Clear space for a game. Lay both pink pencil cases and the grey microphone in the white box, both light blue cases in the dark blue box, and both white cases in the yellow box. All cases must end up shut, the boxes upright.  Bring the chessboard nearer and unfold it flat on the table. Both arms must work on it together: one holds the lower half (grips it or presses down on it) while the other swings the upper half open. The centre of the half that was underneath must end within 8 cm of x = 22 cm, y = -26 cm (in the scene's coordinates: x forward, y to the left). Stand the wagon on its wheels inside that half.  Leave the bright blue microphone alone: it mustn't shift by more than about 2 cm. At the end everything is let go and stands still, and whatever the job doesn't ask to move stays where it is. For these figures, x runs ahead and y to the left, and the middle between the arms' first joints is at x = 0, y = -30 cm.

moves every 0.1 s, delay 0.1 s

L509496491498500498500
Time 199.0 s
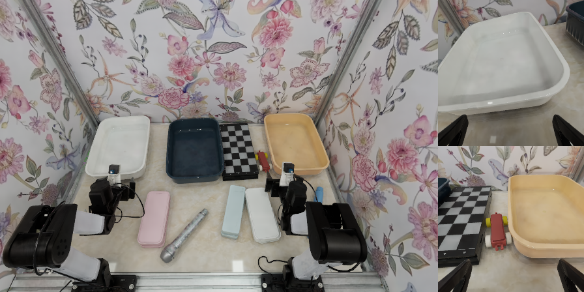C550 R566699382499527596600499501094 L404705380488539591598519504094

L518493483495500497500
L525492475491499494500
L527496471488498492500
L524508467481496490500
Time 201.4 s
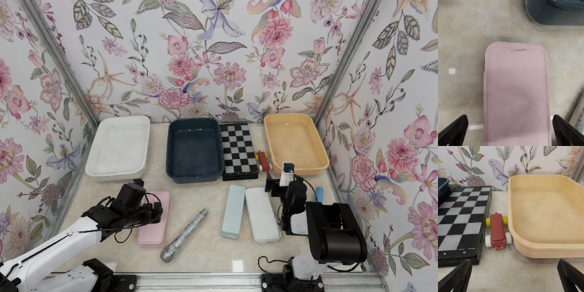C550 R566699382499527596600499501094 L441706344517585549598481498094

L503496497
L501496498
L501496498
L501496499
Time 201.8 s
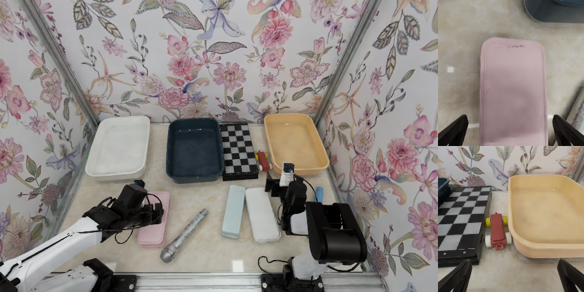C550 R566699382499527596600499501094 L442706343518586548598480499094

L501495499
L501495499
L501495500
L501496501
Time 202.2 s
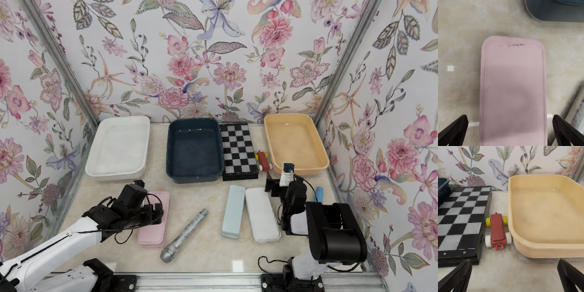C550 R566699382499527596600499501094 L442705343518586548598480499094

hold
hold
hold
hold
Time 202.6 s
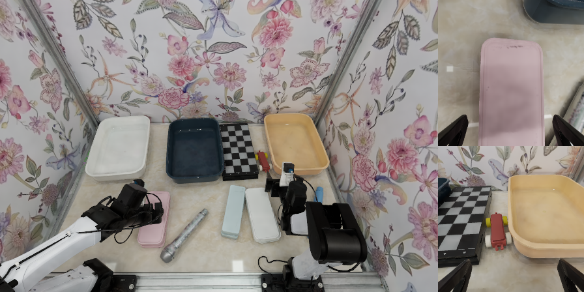C550 R566699382499527596600499501094 L442704343518586548598480499094

L502500501
L504500503501501501500
L504503502
L502507502
L500511503
L499515503
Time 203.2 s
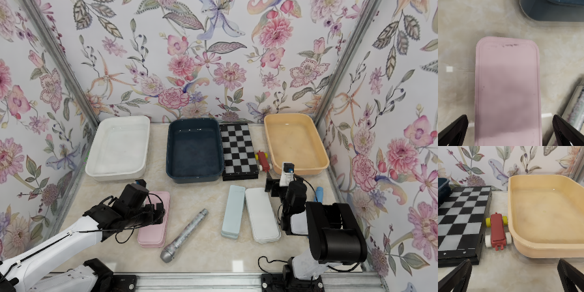C550 R566699382499527596600499501094 L443704343519586548598480498094

L499518502
L499518501
L501513501
L503511501
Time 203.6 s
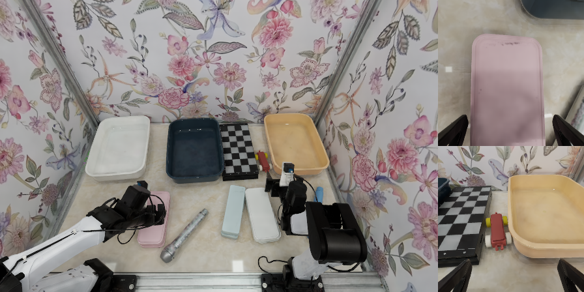C550 R566699382499527596600499501094 L444708343519586548598480498094

L502510501
L501510501500498503500
L499512500500498506500
L498513500501498509500
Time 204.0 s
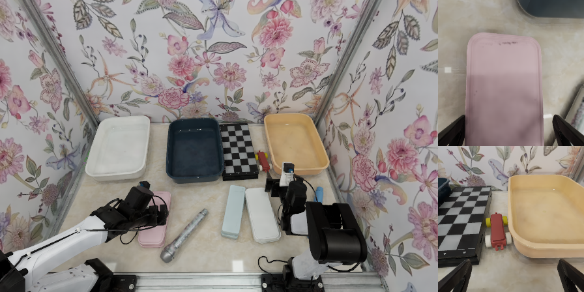C550 R566699382499527596600499501094 L446709343518586547598481497094

L497512502502498511500
L495510504502498513500
L494509505503497514500
L493507506503497514500
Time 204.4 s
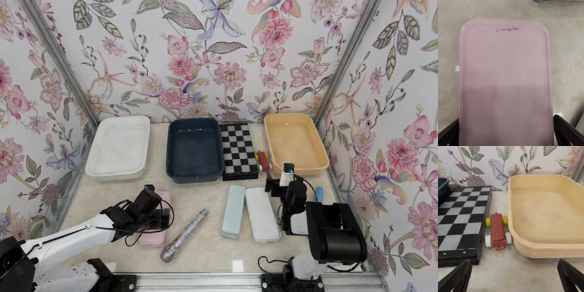C550 R566699382499527596600499501094 L446713342509588546600492496094

L492505505503497511500
L491503504503497507500
L492501503502498505500
L493501502502498504500
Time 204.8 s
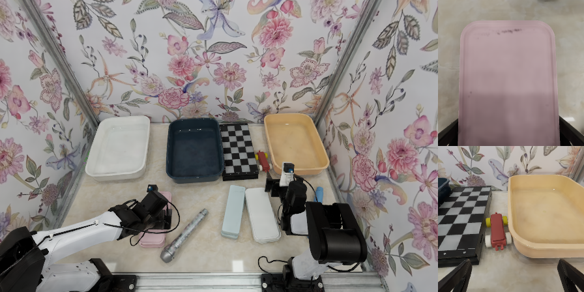C550 R566699382499527596600499501094 L446714343503588548600498497094

L494501501501498503460
L494501501501499503460
L495502500501499503460
L495502500501499503460
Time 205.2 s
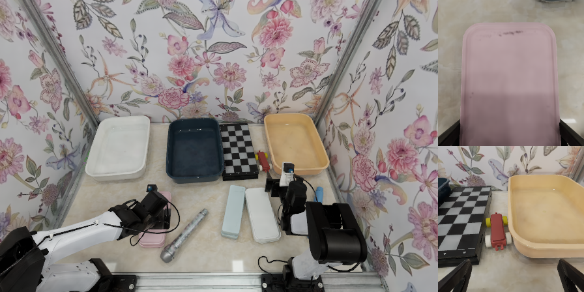C550 R566699382499527596600499501094 L445714343502588548600499498088

L495502500501499502460
L495492501
L495482501
L493470505
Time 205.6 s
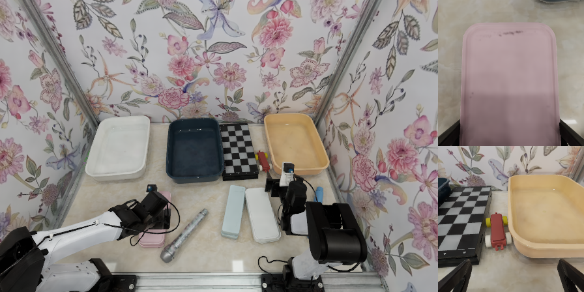C550 R566699382499527596600499501094 L444713343499588548600502498088

L494460511
L489460518
L484465519499501499490
L490480510497503500490
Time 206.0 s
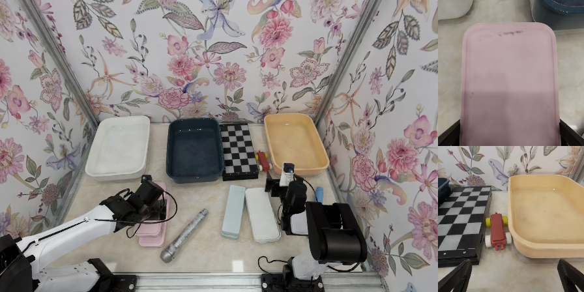C550 R566699382499527596600499501094 L440701349496586551600502503088

L499490502497505499490
L506497497497506498490
L507499497497505497490
L508497499498504496490
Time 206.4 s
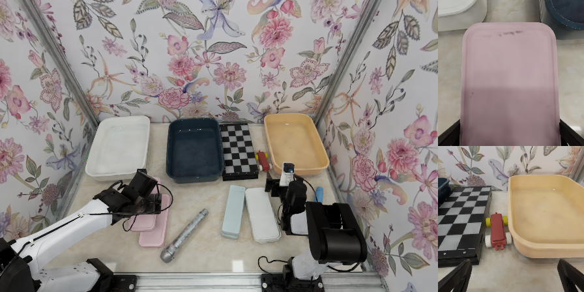C550 R566699382499527596600499501094 L437700350495587549600505502088

L508497499499504496490
L508496500500503496490
L506497501500502497490
L504496502
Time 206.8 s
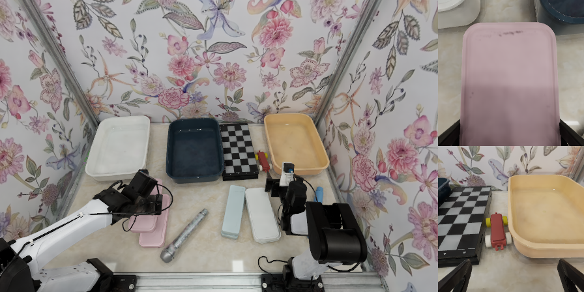C550 R566699382499527596600499501094 L439700349498588548600503499088

L502497502
hold
hold
hold
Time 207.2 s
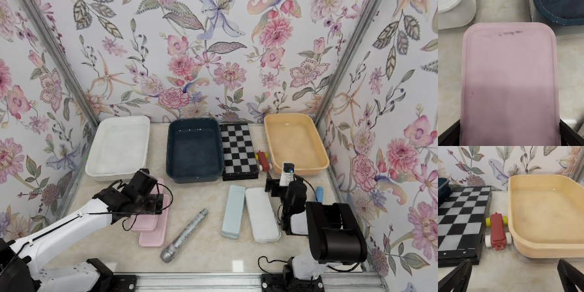C550 R566699382499527596600499501094 L440699350500588548600501498088

L491494511
L484488520
L479485530
L479487532
L480494530498502501490
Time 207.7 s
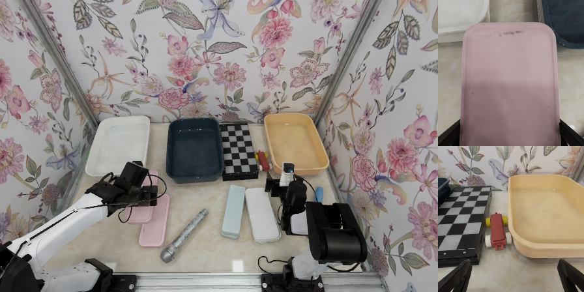C550 R566699382499527596600499501094 L433694358499587550600500503088

L480496530498503501490
L481495531499503500490
L481493533499503500490
L481493534500503500490
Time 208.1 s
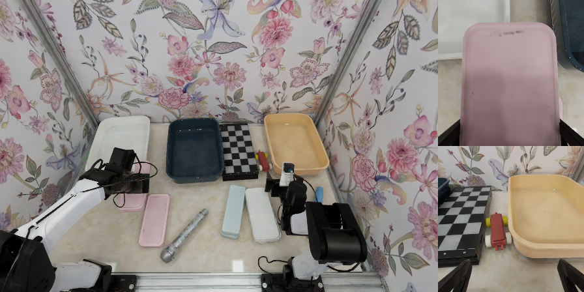C550 R566699382499527596600499501094 L425692368497587548600501504088

L481493535500503500490
L481495534
L481495534499502500490
L480496533
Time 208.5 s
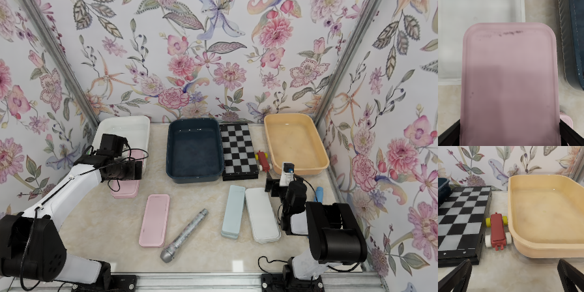C550 R566699382499527596600499501094 L417688379496587550600501505088

L480497532
L479499530498501499490
L479501530497501499490
L479503530497501499490
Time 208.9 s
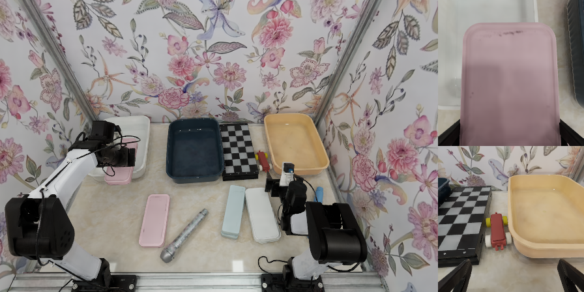C550 R566699382499527596600499501094 L409685391496586551600501506088

L479505531497501499490
L479508530497501499490
L479510530497501499490
L479514530497500499490
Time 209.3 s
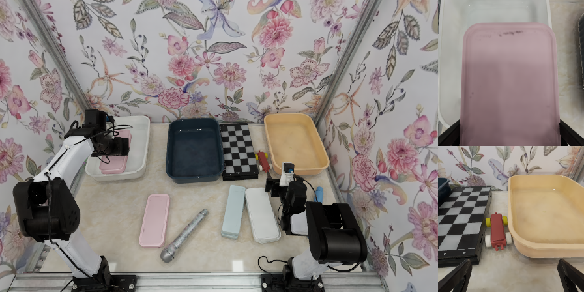C550 R566699382499527596600499501094 L400684402495586551600502508088

L479517530497500498490
L480523529497500498490
L480527528497500498490
L483533525497501498490
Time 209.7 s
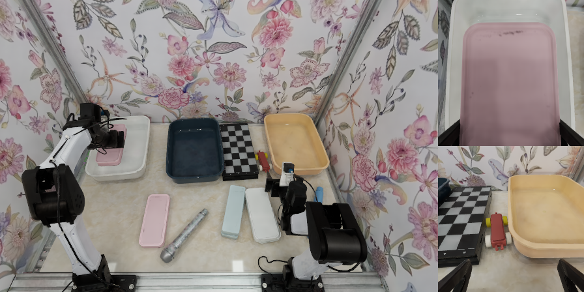C550 R566699382499527596600499501094 L392688412494586550600502509088

L485536524497501498490
L488540522
L489541522500500499490
L492543518
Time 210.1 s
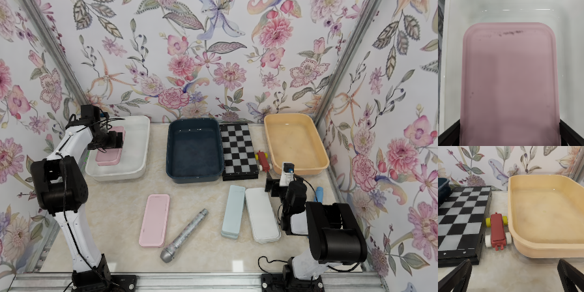C550 R566699382499527596600499501094 L388698417494588546600501510088

L494542516
L496535511
L498536506
L499535504
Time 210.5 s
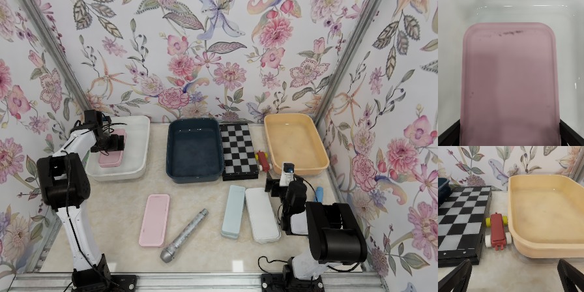C550 R566699382499527596600499501094 L386706421494587548599502510088

L500535503
L500534502
L500531500
L501528500
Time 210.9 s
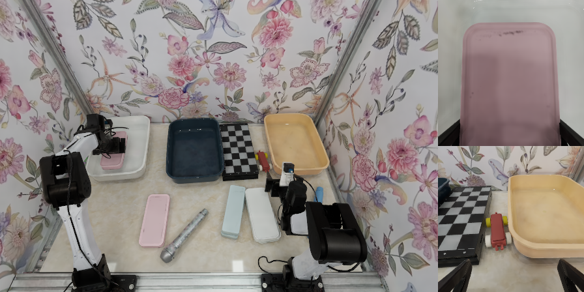C550 R566699382499527596600499501094 L385711422493587549599502510088

L501527499
L501528499
L501529498
L502528497497500498490
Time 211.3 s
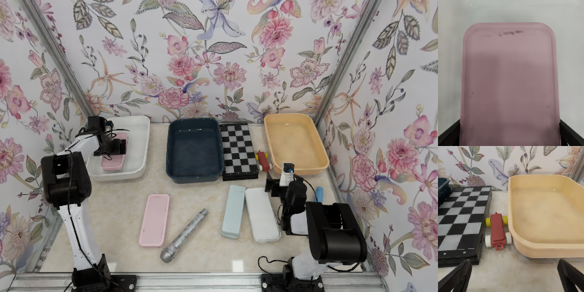C550 R566699382499527596600499501094 L385713422493586550599502510088

L501525497497500498490
L502522497498500498490
L502520497
L502520496498500498490
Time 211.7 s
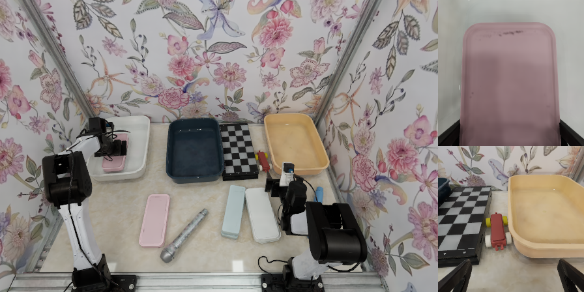C550 R566699382499527596600499501094 L385715422493587550599502510088

L501519496497500498490
L502518496497500498490
L501516497498500498514
L501512497498500499506
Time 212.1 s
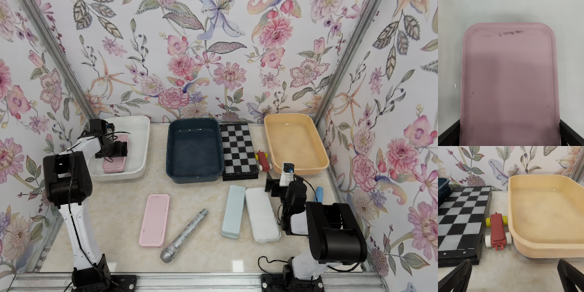C550 R566699382499527596600499501094 L386718422494587548600501510088

L500506499499500499506
hold
hold
hold
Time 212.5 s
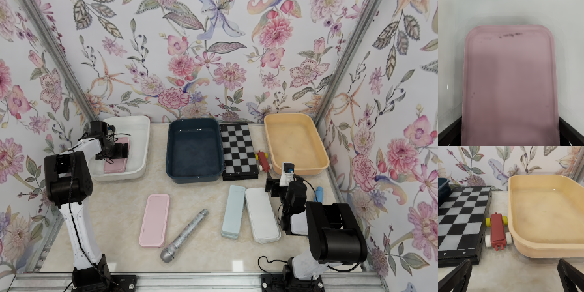C550 R566699382499527596600499501094 L386719422495587548600500510092

hold
hold
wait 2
L501485496
L501472492
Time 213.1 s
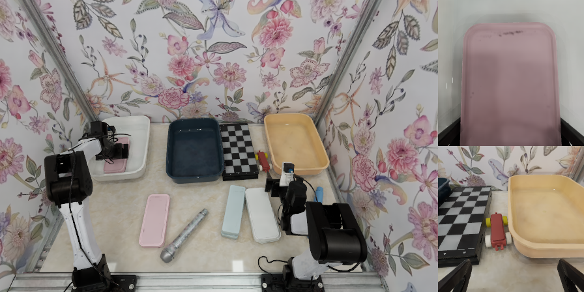C550 R566699382499527596600499501094 L386720421495588548600500510092

L505460488
L507446487
L513439483505500500500
L519442478505501499500
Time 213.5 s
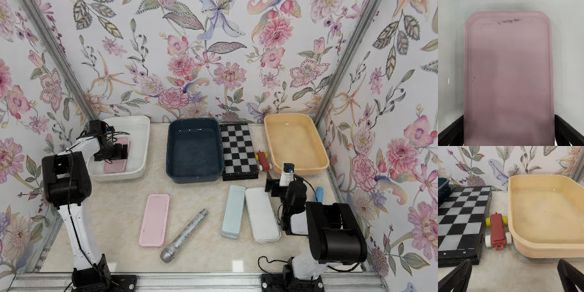C550 R566699382499527596600499501094 L386713417495589545600500510092

L525457469503501498500
L530472464
L534482462500502497500
L533483462501501497500
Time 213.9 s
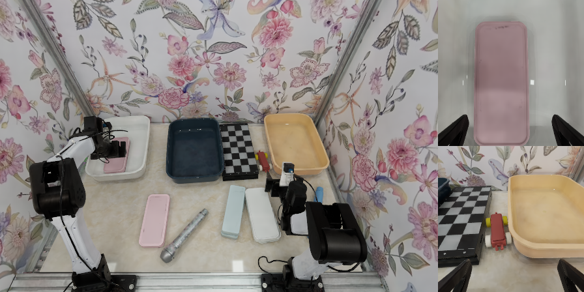C550 R566699382499527596600499501094 L393704408497588547600498509092

L531481464502501497500
L529478467504501497500
L529479469505501497500
L530483468505501497500
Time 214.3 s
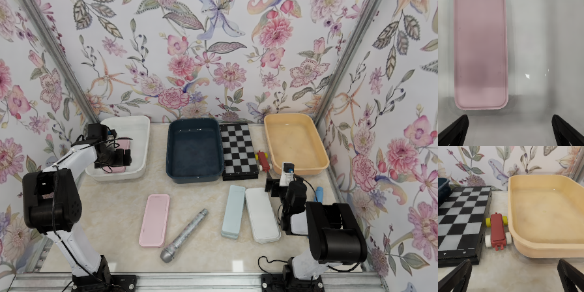C550 R566699382499527596600499501094 L401702396501589545600495508092

L530486468504501496500
L530487468504501496500
L529488468505501496500
L529489467505501496500
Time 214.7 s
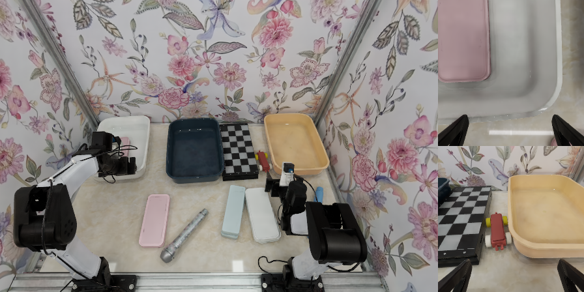C550 R566699382499527596600499501094 L410700385504589545600492506092

L529490467504501496500
L529490469504500496500
L529492468504500496500
L527495466503500496500
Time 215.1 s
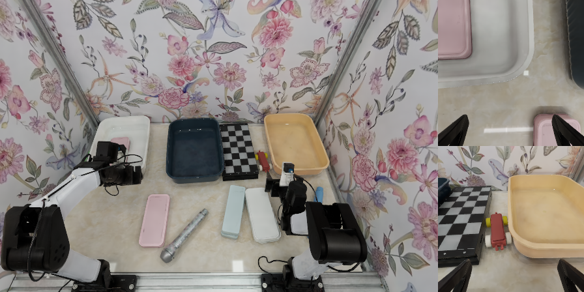C550 R566699382499527596600499501094 L419699374509588546599488503092

L525496466503500496500
L525497466503499497500
L525499465503499497500
L524501465502498498500
